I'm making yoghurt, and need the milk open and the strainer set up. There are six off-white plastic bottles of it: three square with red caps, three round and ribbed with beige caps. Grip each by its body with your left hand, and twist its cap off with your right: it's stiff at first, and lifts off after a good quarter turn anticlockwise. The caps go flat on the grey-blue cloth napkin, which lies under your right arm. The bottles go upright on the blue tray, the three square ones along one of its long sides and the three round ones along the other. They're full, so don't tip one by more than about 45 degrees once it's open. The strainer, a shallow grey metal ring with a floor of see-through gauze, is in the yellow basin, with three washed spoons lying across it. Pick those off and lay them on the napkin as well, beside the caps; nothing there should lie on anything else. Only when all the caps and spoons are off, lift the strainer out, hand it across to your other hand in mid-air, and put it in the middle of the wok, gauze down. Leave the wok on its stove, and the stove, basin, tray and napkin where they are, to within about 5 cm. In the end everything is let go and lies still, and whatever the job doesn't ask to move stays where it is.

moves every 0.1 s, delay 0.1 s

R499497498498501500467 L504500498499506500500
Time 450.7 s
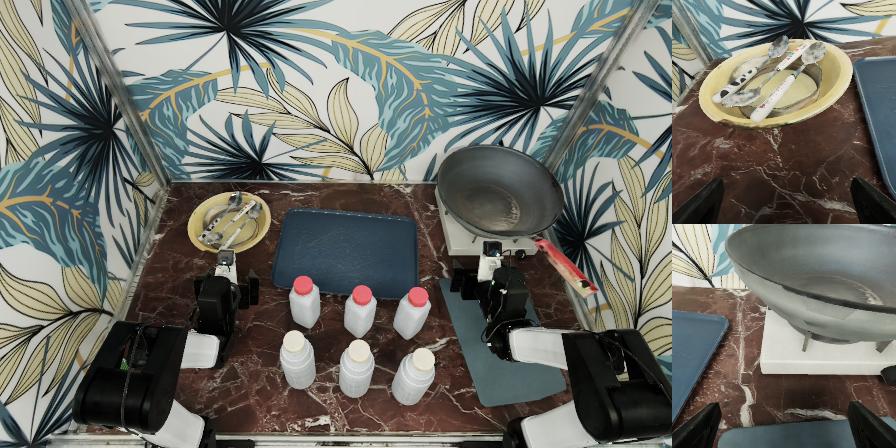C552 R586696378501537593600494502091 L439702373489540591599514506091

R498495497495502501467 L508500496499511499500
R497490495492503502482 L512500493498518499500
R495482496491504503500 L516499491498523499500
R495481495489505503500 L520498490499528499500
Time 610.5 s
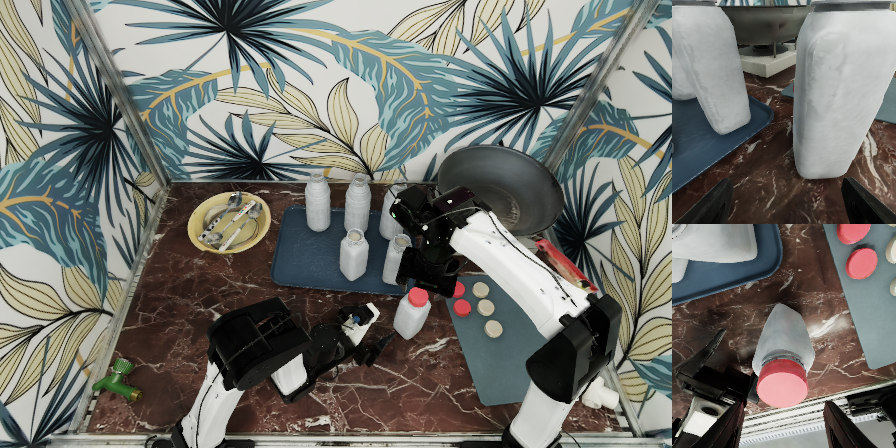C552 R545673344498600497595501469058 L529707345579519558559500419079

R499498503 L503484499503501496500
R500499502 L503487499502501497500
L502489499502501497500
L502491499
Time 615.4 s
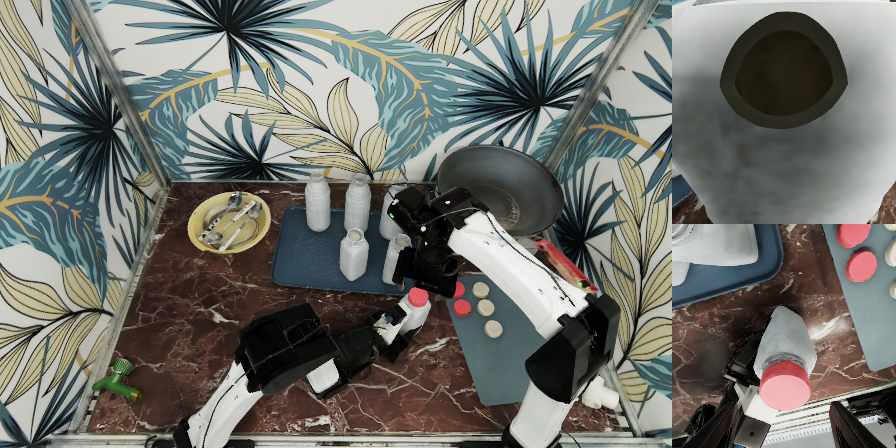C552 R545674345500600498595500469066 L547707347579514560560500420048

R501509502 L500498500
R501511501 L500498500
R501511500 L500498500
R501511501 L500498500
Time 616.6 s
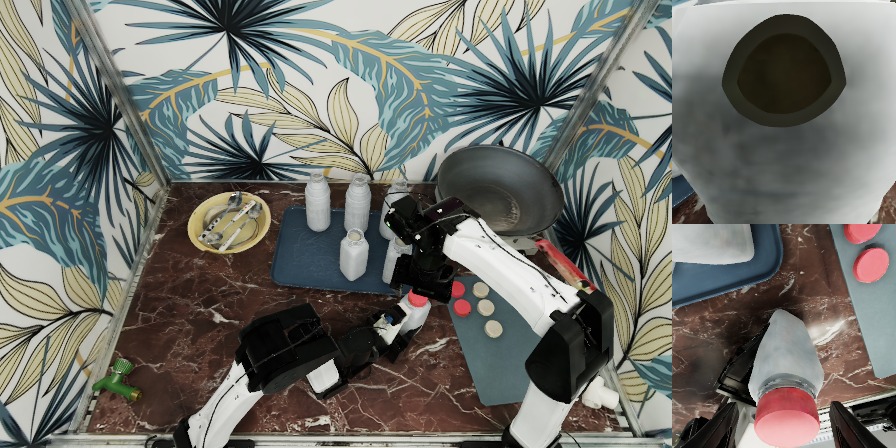C552 R545680345500600497595499469066 L547707347579514560560500420047

R502497500
R501497501
hold
hold
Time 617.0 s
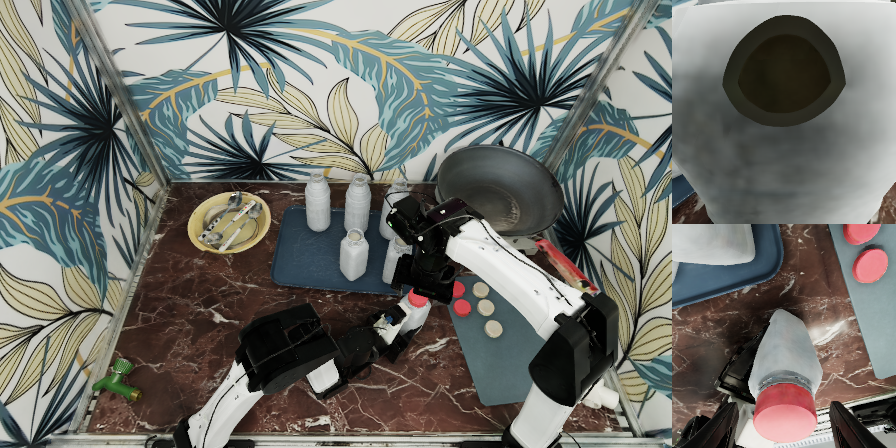C552 R545680345500600499595500469066 L547707347579514560560500420047

hold
hold
R501500499499499500460
R501500499499499500460
R501500499500499500460
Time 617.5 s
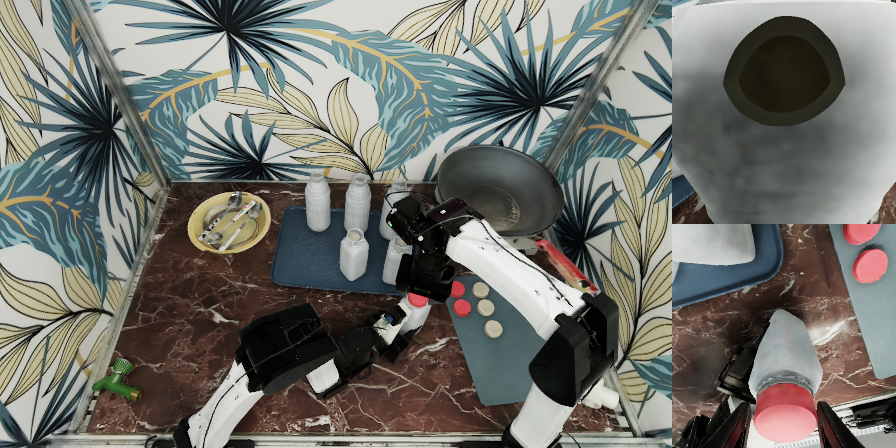C552 R545679345499600499595500469046 L547707347579514560560501420047

R501500498499499500460
R501500498499478500460
R501500499499457500460
R501500498499439500490
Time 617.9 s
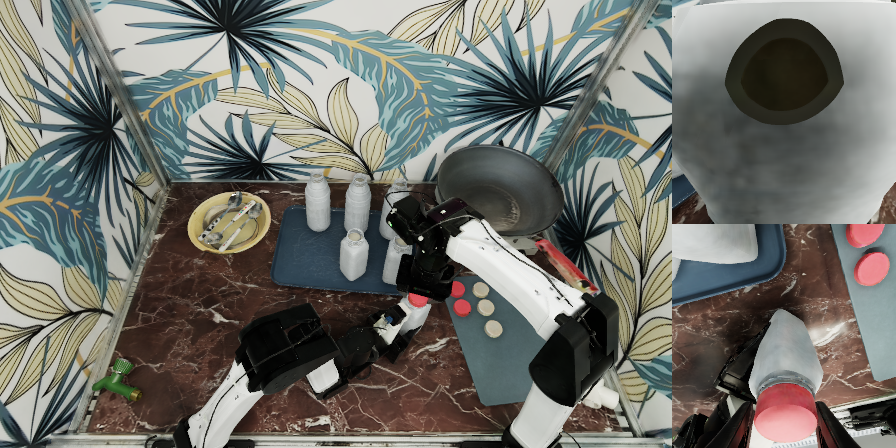C552 R545679345499600499597500477044 L546707347579514560561501420047

R501500498499429500490
R501500498499424500490
R501500498499423500490
R501501497499422499490
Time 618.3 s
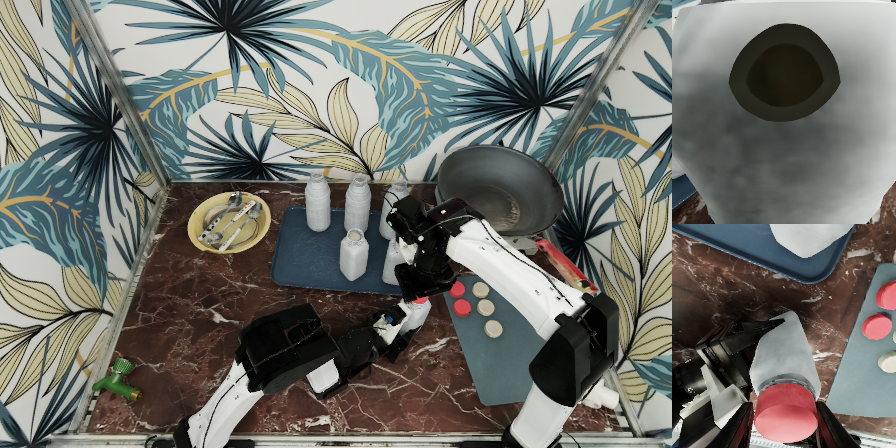C552 R545679345500600499592501539044 L546707347579514560561501421047

R502501497499422499490
R502501497499421499490
R503501497499421499490
R503497497499442499490
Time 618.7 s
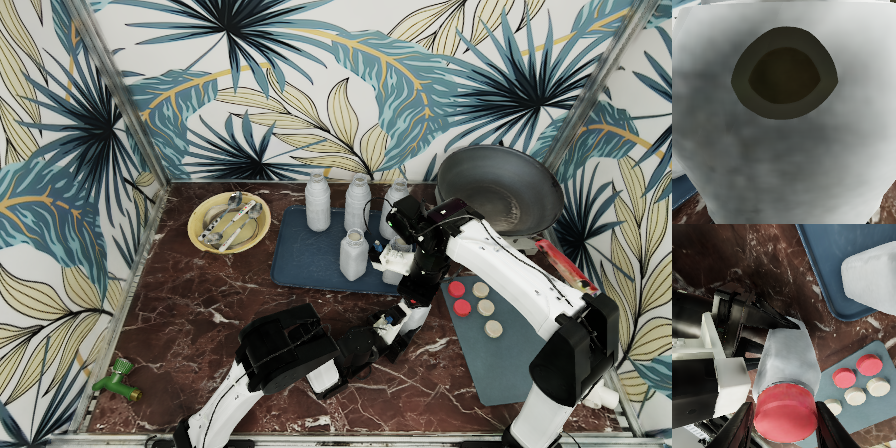C552 R544679346500600499533501594044 L546707347579514560561501420048

R504493497499464498490
R504488497498481498490
R504483497498490498490
R504487497498495497490
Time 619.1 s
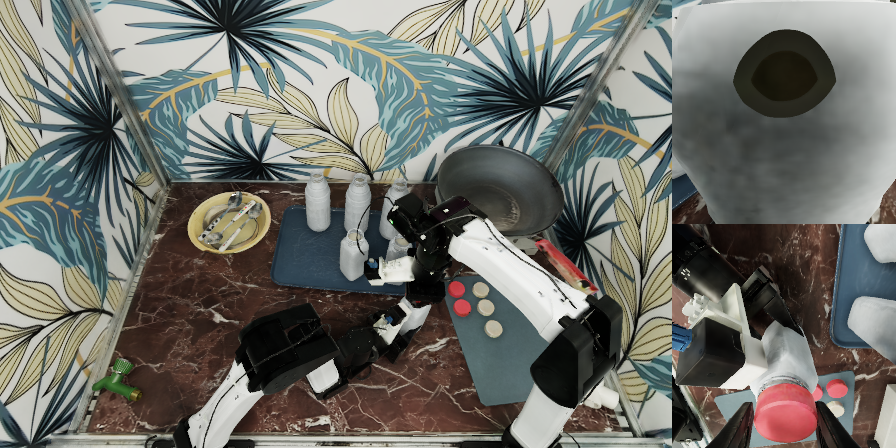C552 R544677346499600501506499600044 L546707347579514560561501420048

R503495496497497498490
R502502495495498498490
R500503496496499499490
R499503497496499500490
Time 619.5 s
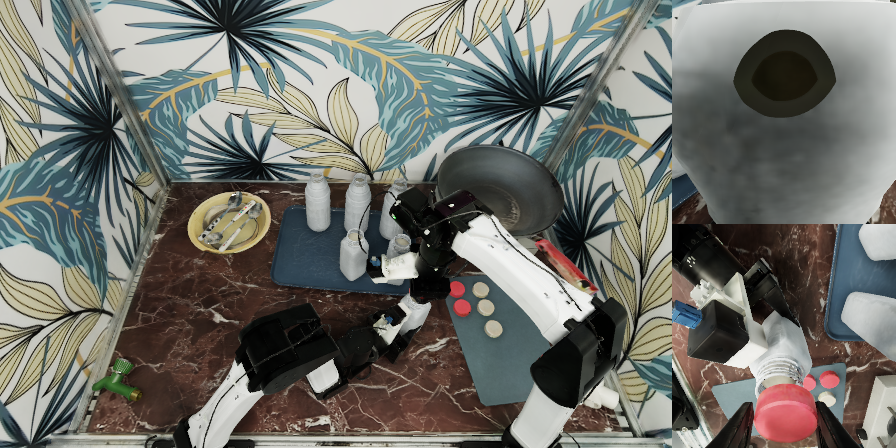C552 R545674346501600502503498600044 L546707347579514560561501420048

R498503498496499500490
R498503498497499500490
R497502498
R498501498
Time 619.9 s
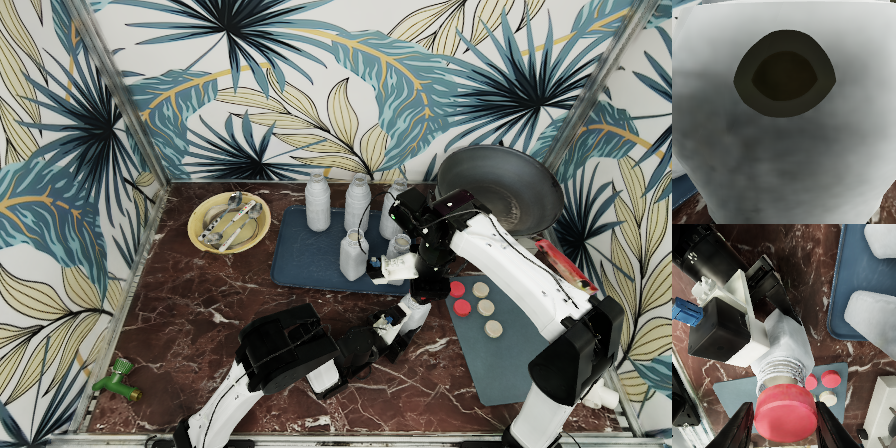C552 R546674346502600500503500600044 L546707347579514560561501420048

R498500498
hold
hold
hold
